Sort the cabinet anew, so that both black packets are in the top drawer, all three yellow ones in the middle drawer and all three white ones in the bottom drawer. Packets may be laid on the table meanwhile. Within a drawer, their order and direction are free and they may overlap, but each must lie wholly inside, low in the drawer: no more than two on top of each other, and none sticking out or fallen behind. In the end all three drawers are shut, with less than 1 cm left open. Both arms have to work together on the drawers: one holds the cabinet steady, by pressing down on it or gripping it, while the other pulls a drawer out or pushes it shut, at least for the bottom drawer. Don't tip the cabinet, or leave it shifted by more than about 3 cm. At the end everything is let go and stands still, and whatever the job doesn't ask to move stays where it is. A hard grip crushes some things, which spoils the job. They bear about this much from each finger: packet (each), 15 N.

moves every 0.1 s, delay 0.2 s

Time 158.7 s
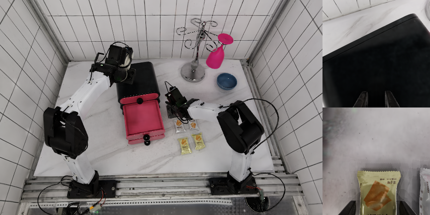C559 R518716374486586549596500526052 L463670395517577561596499474022

R499511501 L500523494493501502500
R500509500 L500523494493501502500
R500506500 L500523494493501503500
R501505499 L500523494493501503500
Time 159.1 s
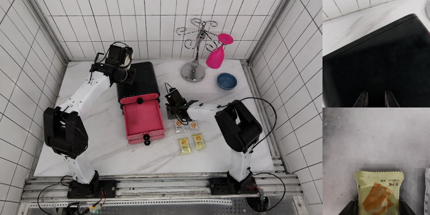C559 R517718375486586550596500527052 L463670395517577561596499474022

R501505499498498500500 L499523494493501502500
R501505499498498500500 L500523494493501502500
R500505499 L500523494493501502500
R500505498 L500523494493501502500
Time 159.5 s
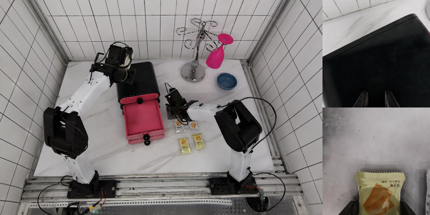C559 R517718375485585550596501527052 L463670395517577561596499474022

R501505498 L500523494493501502500
R500500500500500500500 L500523494493501503500
L500523494493501503500
L500523494493501502500
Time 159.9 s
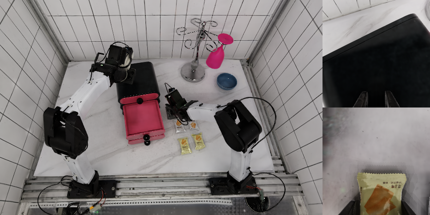C559 R516718375484585550596501529052 L463670395517577561596499474022

L500523494493501502500
R500500500500500500495 L500523494493501502500
R500500500500500500495 L500523494493501503500
R500500500500500500495 L500523494493501503500
R500500500500500500495 L499523494493501502500
R500500500500500500495 L500523494493501502500
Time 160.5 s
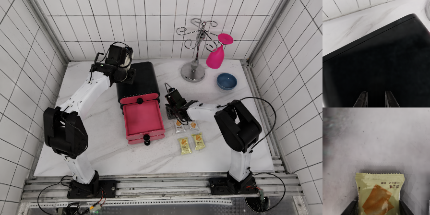C559 R516718375484585550596501529047 L463670395517577561596499474022

R501500499500500500495 L500523494493501503500
R501500499500500500495 L500523494493501502500
L499523494493500502500
L500523494493501503500
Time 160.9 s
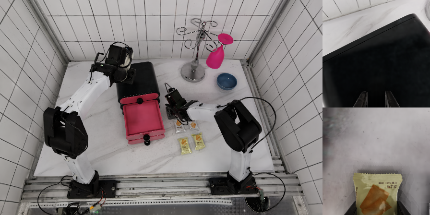C559 R516718375484585550596501529042 L463670395517577561596499474022

L500523494493501503500
L499523494493501502500
L500523494493501502500
L500523494493501502500
L500523494493501503500
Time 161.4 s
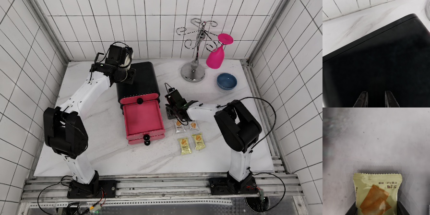C559 R516718375484585550596501529041 L463670395517577561596499474022

L500523494493501503500
L500523494493501502500
L500523494493501502500
L500523494493501502500
L500523494493501503500
R501484497 L500523494493501503500
R501468496 L500523494493501502500
R503445484499502500500 L500523494493501502500
R501423477501503501500 L500523494493501502500
R499407472504505503500 L500523494493501502500
R497404466504506503500 L500523494493501502500
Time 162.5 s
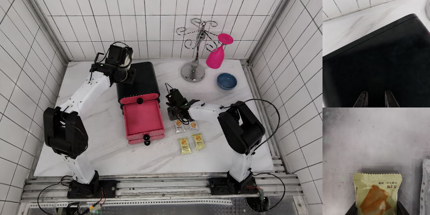C559 R519714371487588546596499529041 L463670395517577561596499474022

R485420463502505503500 L500523494493501503500
R473435462500505503500 L500523494493501503500
R452459468500503504500 L499523494493500502500
R439474475500501507500 L500523494493501502500
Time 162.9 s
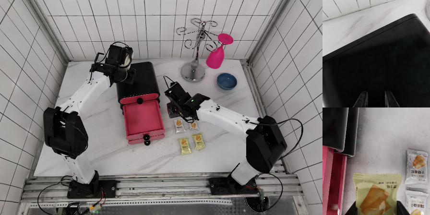C559 R513686359483586548596504528041 L463670395517577561596499474022

R430487483501501508500 L500523494493501502500
R427492488501501509500 L500523494493501503500
R425490490503500511500 L500523494493501503500
R425486491504500512500 L499523494493501502500
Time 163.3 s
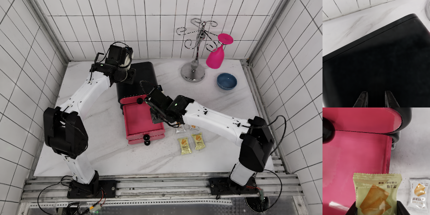C559 R495683350477587544595509531041 L463670395517577561596499474022

R443499495504501511500 L500523494493501502500
R458514499505502510500 L500523494493501502500
R476522501503503507500 L500523494493501503500
R481523502503503505500 L500523494493501503500
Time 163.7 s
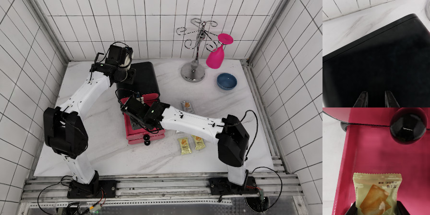C559 R475687344470586542593515535041 L463670395517577561596499474022

R481514501502503505500 L499523494493500503500
R480506500502502506500 L500523494493501502500
R483497501503501506500 L500523494493501502500
R487493501503501505500 L500523494493501502500
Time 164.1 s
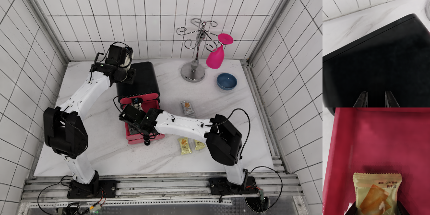C559 R472698343471587541593516533041 L463670395517577561596499474022

R489493500502501504500 L500523494493501503500
R490493500502501504500 L500523494493501503500
R490493500502501503500 L500523494493501502500
R490493500502500503500 L500523494493501502500
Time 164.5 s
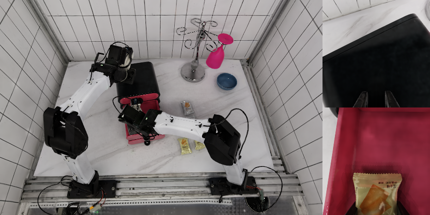C559 R471698344470586541593517532041 L463670395517577561596499474022

R491493500502500503500 L500523494493501502500
R493493501502500503500 L500523494493501502500
R495494503 L500523494493501503500
R497494503 L500523494493501503500
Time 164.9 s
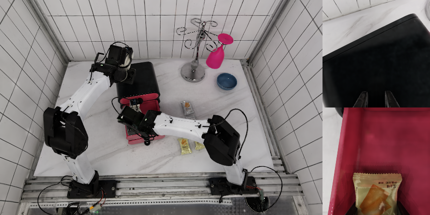C559 R470698343469585542593518532041 L463670395517577561596499474022

R498495503 L500523494493501502500
R499496503 L500523494493501502500
R500498502 L500523494493501502500
R501498502 L500523494493501502500
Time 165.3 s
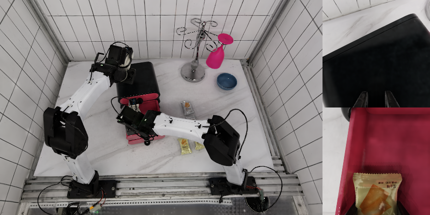C559 R469697343467585542593520532041 L463670395517577561596499474022

L499523494493500503500
L500523494493501503500
L500523494493501502500
R501499501500500500507 L500523494493501502500
R501499501500500500507 L500523494493501502500
R501499501500500500505 L500523494493501503500
L499523494493500503500
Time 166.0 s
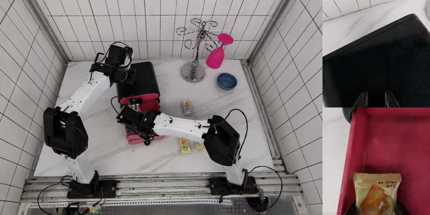C559 R468696343467584543593520532045 L463670395517577561596499474022

R500481500 L499523494493500502500
R500464499 L500523494493501502500
R522455499500502497500 L500523494493501502500
R547457497500503494500 L500523494493501502500
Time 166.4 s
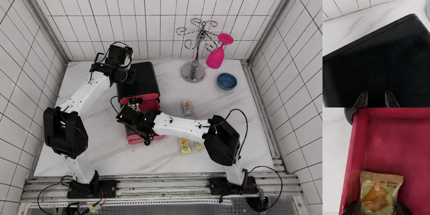C559 R467692344466584543592521532047 L463670395517577561596499474022

R576473492500504489500 L500523494493501503500
R592484494501506488500 L500523494493501503500
R598497495501506486500 L500523494493501502500
R595503495501505486500 L500523494493501502500
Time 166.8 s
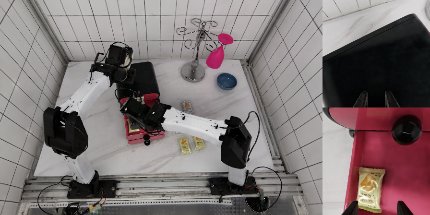C559 R482681344471584546594517529047 L463670395517577561596499474022

R589512490501504487500 L500523494493501503500
R585518484501504488500 L500523494493501503500
R567534472500502491500 L500523494493500502500
R550546465501501494500 L500523494493501502500
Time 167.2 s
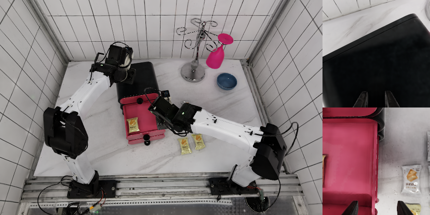C559 R508682343483586549597507523047 L463670395517577561596499474022

R532551463501500497500 L500523494493501502500
R520549465 L500523494493501502500
R511536473502501502500 L500523494493501503500
R508529479503502504500 L500523494493501502500
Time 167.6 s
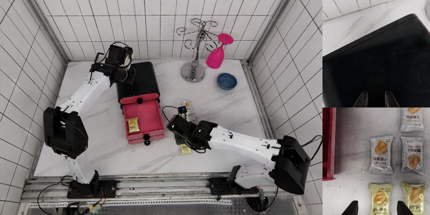C559 R526697333491587548597498522047 L463670395517577561596499474022

R506519486503502504500 L500523494493501502500
R506515489502502503500 L500523494493501502500
R504508494501502502500 L500523494493501502500
R504505496 L500523494493501503500
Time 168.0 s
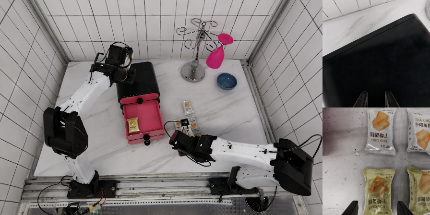C559 R529707326490587549597498523047 L463670395517577561596499474022

R505503496 L500523494493501502500
R506504496 L500523494493501502500
R507504495 L499523494493500503500
R507504495 L500523494493501503500
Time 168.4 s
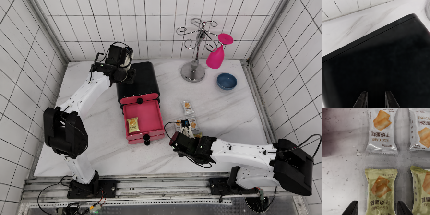C559 R528707326489586549598501521047 L463670395517577561596499474022

R506503496 L500523494493501502500
R504502498 L500523494493501502500
R503501498 L500523494493501502500
R503501498 L500523494493501503500
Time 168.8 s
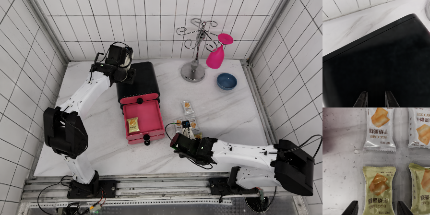C559 R529708325489586550598501521047 L463670395517577561596499474022

R502501499 L500523494493501502500
R502501499 L499523494493500502500
L500523494493501503500
L500523494493501503500
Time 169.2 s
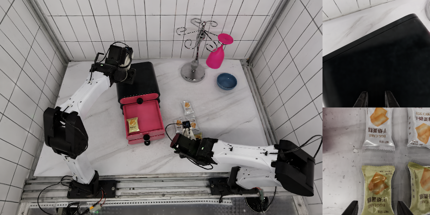C559 R530708325489586550598500521047 L463670395517577561596499474022

L500523494493501502500
L500523494493501502500
L500523494493501502500
R500503501 L499523494493500503500
R500506503 L499523494493501503500
R499506503 L500523494493501502500
R498507505 L500523494493501502500
R497508505 L500523494493501502500
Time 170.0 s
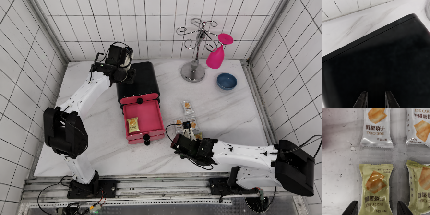C559 R531709324490587549598499521047 L463670395517577561596499474022

R497508505 L500523494493501503500
R497509506 L500523494493501503500
R497509506 L500523494493501502500
R497508506 L500523494493501502500
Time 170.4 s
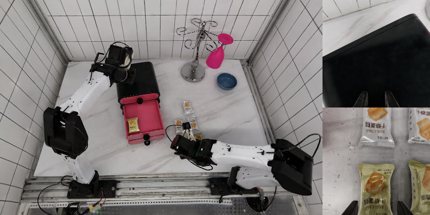C559 R530711325490586549598499521047 L463670395517577561596499474022

R497508505 L500523494493501502500
R497509505 L500523494493501503500
R497509504 L500523494493501503500
R498510504 L500523494493500502500
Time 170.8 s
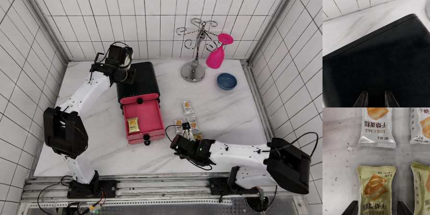C559 R530713325490586550598499521047 L463670395517577561596499474022

R497509504 L500523494493501502500
R497508504 L500523494493501502500
R497509504 L500523494493501502500
R497509504 L500523494493501503500
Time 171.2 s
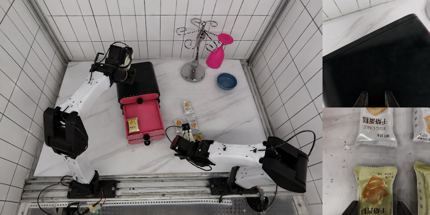C559 R531716325490586550598499521047 L463670395517577561596499474022

R497509503 L499523494493500503500
R497506503 L499523494493500502500
R497504503 L500523494493501502500
R498503503 L500523494493501502500
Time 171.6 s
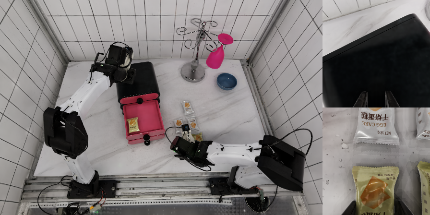C559 R530718326490586550598499521047 L463670395517577561596499474022

R499503502 L500523494493501502500
R499503502 L500523494493501502500
R499503502 L500523494493501502500
R499503502 L500523494493501503500
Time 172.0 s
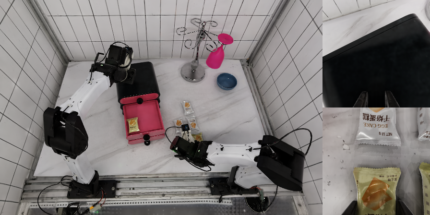C559 R530718326490586550598500521047 L463670395517577561596499474022

R499503500 L500523494493501502500
R500503499 L499523494493501502500
R501503498 L500523494493501502500
R500500500500500500500 L500523494493501503500
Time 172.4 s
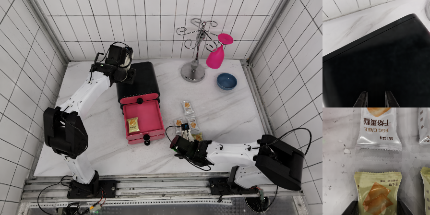C559 R529718327489585551598500521047 L463670395517577561596499474022

L500523494493501503500
L500523494493501502500
L500523494493501502500
R500500500500500500495 L500523494493501502500
R500500500500500500495 L500523494493501503500
R500500500500500500495 L500523494493501503500
R500500500500500500495 L499523494493500502500
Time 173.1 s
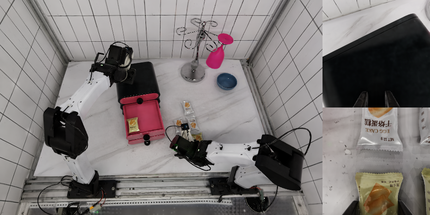C559 R529718327488585551598501521044 L463670395517577561596499474022

R501500500500500500495 L500523494493501502500
L500523494493501502500
L500523494493501503500
L500523494493500502500
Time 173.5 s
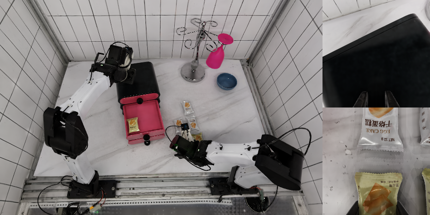C559 R529718327488585551598501521039 L463670395517577561596499474022

L499523494493500502500
L500523494493501502500
L500523494493501502500
L500523494493501502500
L500523494493501503500
L500523494493501503500
L500523494493501502500
L500523494493501502500
L500523494493501502500
R499484501 L499523494493500503500
R498469503 L500523494493501503500
R490447514 L500523494493501502500
R480429527501500503500 L500523494493501502500
R476424535 L500523494493501502500
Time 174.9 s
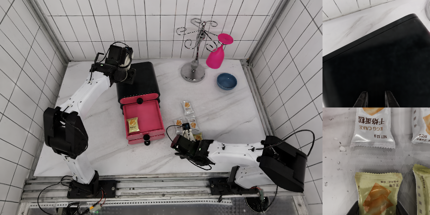C559 R531715327491586549598499521039 L463670395517577561596499474022

R478428535 L500523494493501503500
R471440531499498495500 L499523494493500503500
R462450529498499492500 L499523494493500502500
R447468523500502489500 L500523494493501502500
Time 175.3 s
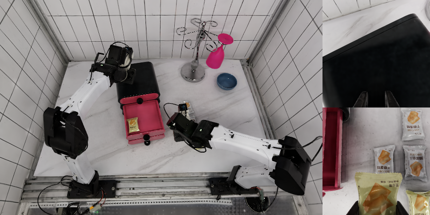C559 R522691339487584552598503519039 L463670395517577561596499474022

R439480519502505487500 L500523494493501502500
R436493513505507486500 L500523494493501502500
R438499512506510486500 L500523494493501502500
R464514508507510489500 L500523494493500502500
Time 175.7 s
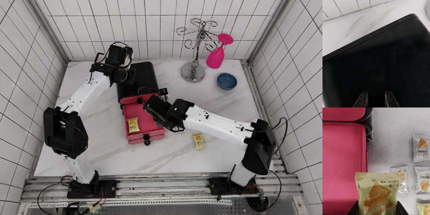C559 R499681348498586551598492519039 L463670395517577561596499474022

R486526505506508493500 L500523494493501502500
R508530500504506495500 L500523494493501502500
R507528501503504498500 L500523494493501503500
R501519503503503501500 L500523494493501503500
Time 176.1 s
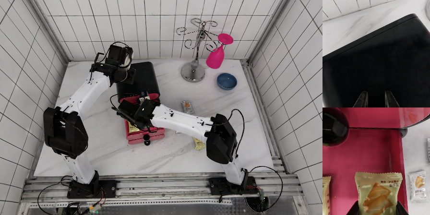C559 R492690348511585552597480513039 L463670395517577561596499474022

R497511505503502504500 L500523494493501502500
R494505503503502504500 L500523494493501502500
R494501503502502504500 L500523494493500502500
R494498502502501504500 L500523494493500503500
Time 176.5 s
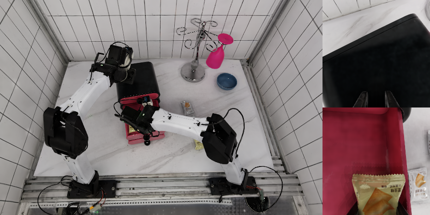C559 R494696348513584552597478512039 L463670395517577561596499474022

R495499502502501503500 L500523494493501503500
R495499501501501503500 L500523494493501502500
R495498501501501503500 L500523494493501502500
R496498501501501503500 L500523494493501502500
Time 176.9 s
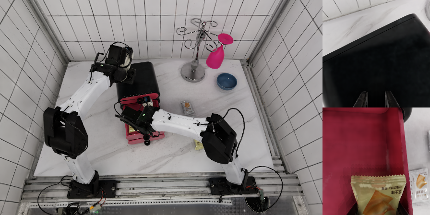C559 R494697348513584553597478512038 L463670395517577561596499474022

R496498501501501503500 L500523494493501502500
R496499500 L500523494493501503500
R498498500 L500523494493500503500
R499498500 L499523494493500502500
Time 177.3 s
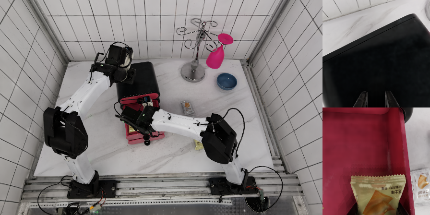C559 R493697349511584553597480511038 L463670395517577561596499474022

R500498500 L500523494493501502500
R500498500 L500523494493501502500
R500498500 L500523494493501502500
R500498500 L500523494493500502500
R500498500 L500523494493501503500
R501498500 L500523494493501503500
R501498501 L500523494493501502500
R500498501 L500523494493501502500
R500498501 L500523494493501502500
L500523494493501503500
R500498501 L500523494493501502500
R500498501 L500523494493501503500
R500498501 L500523494493501502500
L500523494493500502500
R500498501501500500507 L500523494493501503500
R500498501501500500507 L499523494493501503500
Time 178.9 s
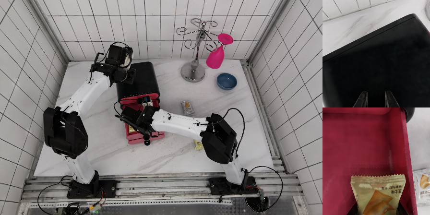C559 R492697349511584553598481510038 L463670395517577561596499474022

R500498501500500500505 L500523494493501502500
R500498500 L500523494493501502500
R500480500 L500523494493501502500
R499463500 L500523494493500502500
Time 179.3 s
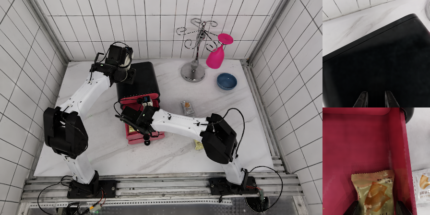C559 R492697349511584553598481510045 L463670395517577561596499474022

R518453496500498504500 L500523494493501503500
R541453490499495507500 L500523494493501503500
R568474482496492509500 L500523494493501502500
R574492482495490513500 L500523494493501502500
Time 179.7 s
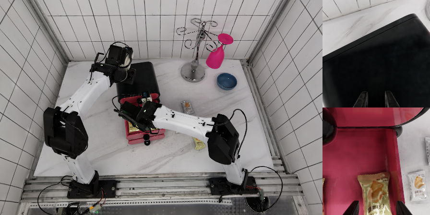C559 R496684348507583555598485511045 L463670395517577561596499474022

R566519479495490513500 L500523494493501502500
R552535477496490511500 L500523494493501503500
R539547475497491508500 L500523494493501503500
R533552474498492507500 L500523494493500502500
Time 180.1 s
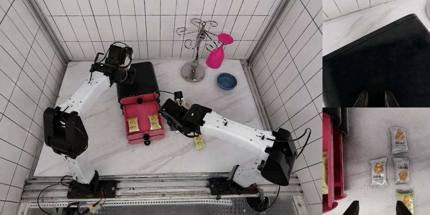C559 R527684342497585552599494515045 L463670395517577561596499474022

R528548478499494506500 L500523494493501502500
R525542481500495506500 L500523494493501502500
R517532486500496505500 L500523494493501502500
R514528488500497505500 L500523494493501503500
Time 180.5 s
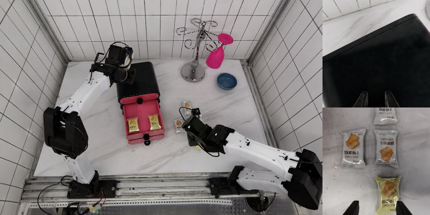C559 R541698333494586550598496519045 L463670395517577561596499474022

R507521492499497504500 L500523494493501502500
R504518494499497503500 L500523494493500502500
R498511497499497503500 L500523494493501503500
R496508498498497503500 L499523494493500503500
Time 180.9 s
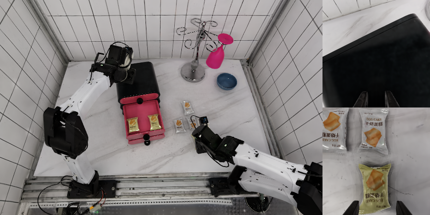C559 R548706330492585551598498519045 L463670395517577561596499474022

R495506499498498502500 L500523494493501502500
R495506498498498502500 L500523494493501502500
R495506497497498502500 L500523494493501502500
R496507497497498501500 L500523494493501502500
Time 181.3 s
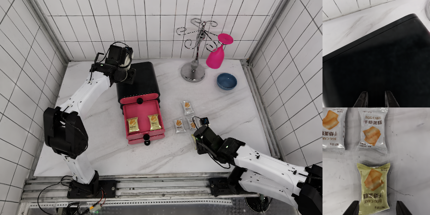C559 R549707329490585552598499520045 L463670395517577561596499474022

R497506497497498501500 L500523494493501503500
R498505498 L500523494493500502500
R499503499 L500523494493501502500
L500523494493501502500
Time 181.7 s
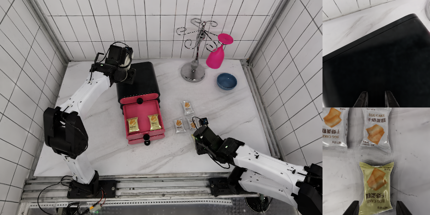C559 R548708329489586550598500521045 L463670395517577561596499474022

L499523494493500503500
L500523494493500502500
L500523494493501502500
R501503502500501500506 L500523494493501502500
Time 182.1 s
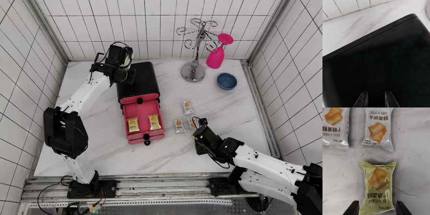C559 R548708329488586550598501522045 L463670395517577561596499474022

R500505503500501500506 L500523494493501502500
R500506503 L500523494493501502500
R499505504 L500523494493501503500
R498505506 L500523494493501502500
R498504506 L500523494493501502500
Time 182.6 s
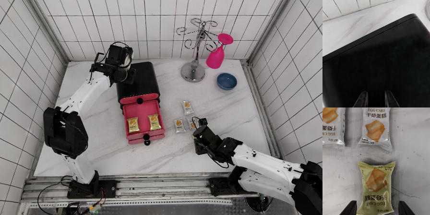C559 R548710329489586549598500521050 L463670395517577561596499474022

R497505505 L500523494493500502500
R497505505 L500523494493501502500
R497505504 L499523494493501503500
R498506504501501500500 L500523494493501503500
